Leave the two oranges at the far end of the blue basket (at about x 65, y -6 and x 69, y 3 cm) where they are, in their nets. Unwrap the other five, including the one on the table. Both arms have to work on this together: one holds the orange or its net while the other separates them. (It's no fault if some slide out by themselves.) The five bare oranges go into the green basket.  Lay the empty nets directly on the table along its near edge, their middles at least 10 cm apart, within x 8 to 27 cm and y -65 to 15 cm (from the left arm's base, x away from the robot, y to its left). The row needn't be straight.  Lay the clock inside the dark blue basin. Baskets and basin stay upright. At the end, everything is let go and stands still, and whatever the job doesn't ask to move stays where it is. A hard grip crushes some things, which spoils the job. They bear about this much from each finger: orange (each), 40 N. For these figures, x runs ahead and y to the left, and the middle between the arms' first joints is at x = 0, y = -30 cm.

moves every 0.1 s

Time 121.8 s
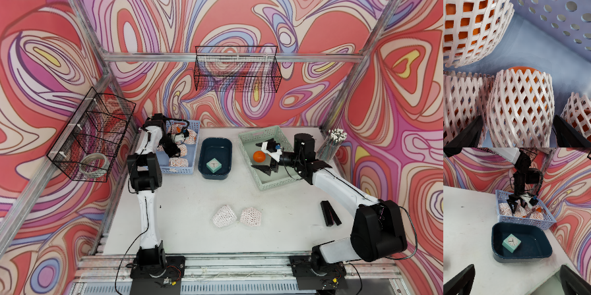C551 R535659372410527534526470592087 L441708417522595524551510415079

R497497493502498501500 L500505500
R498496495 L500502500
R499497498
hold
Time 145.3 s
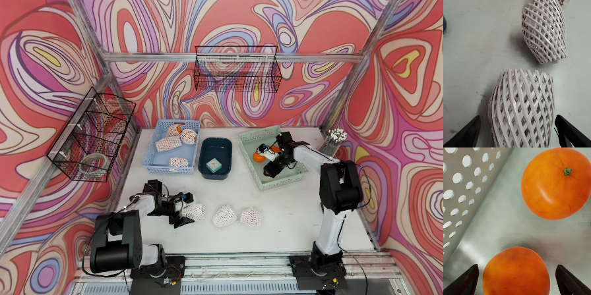C551 R562709388474594522568501573080 L471710333575565514522496402082

R499498502
R499498502
R498498501
R500493499 L499496501
R501488497 L498492501
R505473490 L494481501
R509459484 L491470503
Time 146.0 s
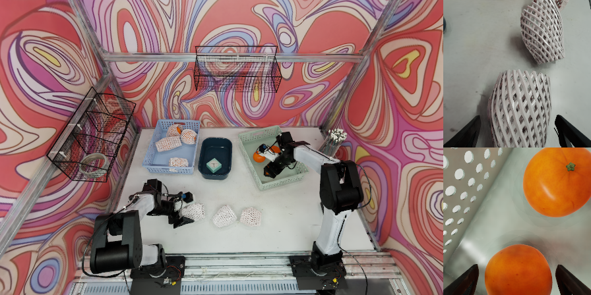C551 R562708387475594521569502573080 L470707333575565514522495402082

R507444476 L486454505
R501436471504499500500 L484445502
R489444469513493494500 L481444505
R482456468522487486500 L480447507496502500500
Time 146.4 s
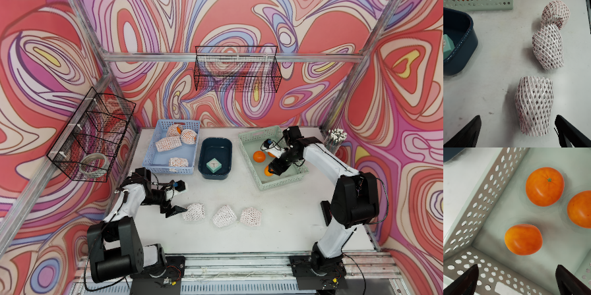C551 R562691380476593529567494574080 L464691340574565519523501403082

R466467464531483482500 L480462518495502506500
R459471467538483481500 L480476527494501512500
R455467475545487485506 L477492543495500517500
R454461482549490490506 L474502556496498520500
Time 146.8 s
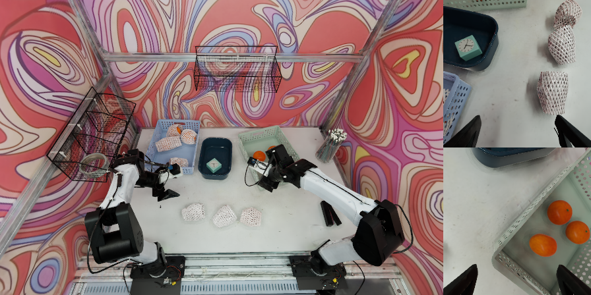C551 R546685364481583552544460580083 L456682352566573518522504403082

R452456485551495497505 L471508567498495522500
R451452486551499504500 L469511573500492524500
R451449486549502511500 L467509578504490524500
R452446485546505517500 L466508582506489524500
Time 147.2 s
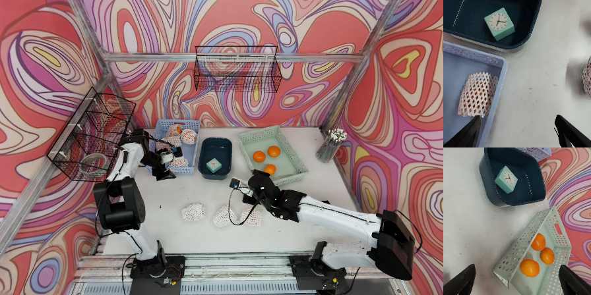C551 R528678353473555579534428561086 L448684375547586521525510404082

R459446487539507521500 L465508584507488524500
R465448488532509524500 L464508584508487523500
R476458492524509522500 L465508580509486522500
R483465493518508520500 L466507577509485520500
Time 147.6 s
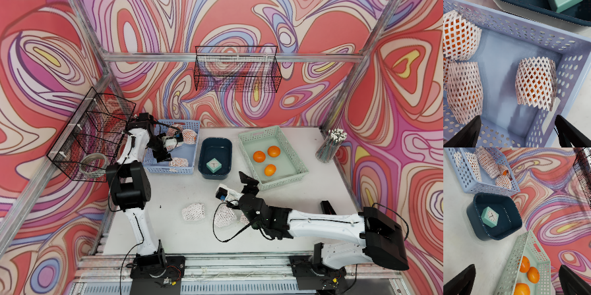C551 R514668348467526591546421539086 L439687401525592531531523408082

R491472495513507516505 L471505566509486517500
R494477495510506514505 L475504558509488514500
R499483496507505510500 L482503541507490511500
R502487498505504507500 L486501532506492508500
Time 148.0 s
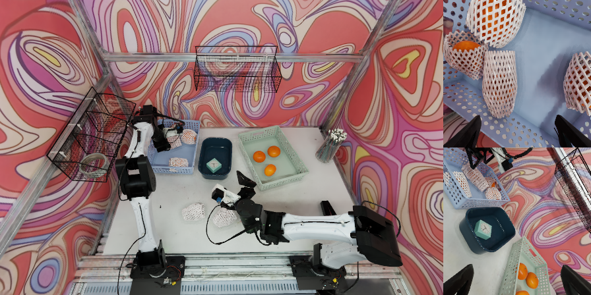C551 R511664347469516594555423531090 L432689416509592539536533413082

R504490499504503505500 L490501525505494506500
R503492499503502504500 L492500523505495505500
R503494499503502504500 L495501517503496503500
R503495499502502503500 L497502512502497502500
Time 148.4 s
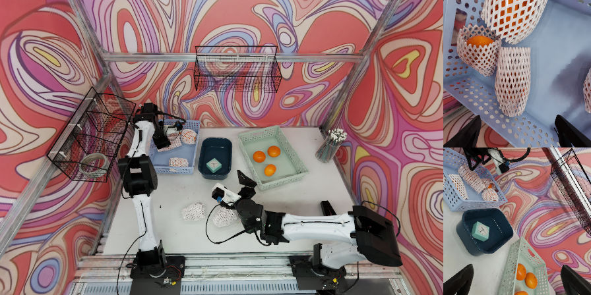C551 R511662347469514594557423530090 L429689421504591542538538416082

R503496499502501503500 L499502508502498501500
R503497499502501503500 L500503505
R502497498502501503500 L500502505
R503497499502501503500 L500502505
